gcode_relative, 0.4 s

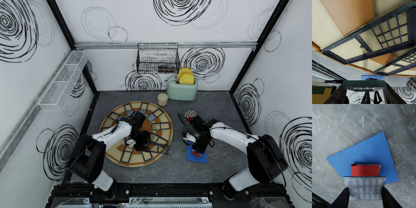R 220 -183 62, -1 0 -100, 84 -55 0, 51. L 222 112 86, -10 -46 -88, 99 -14 -4, 54. Camera -123 66 885, 64 0 -77, 0 -100 0

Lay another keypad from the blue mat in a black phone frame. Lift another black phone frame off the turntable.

T1 G91 G1 X-0.6 Y-0.3 Z-0.9 A0.0 B0.0 C-0.3 S46.0
T2 G91 G1 X-0.7 Y-0.7 Z-0.3 A0.0 B0.0 C-0.2 S42.4
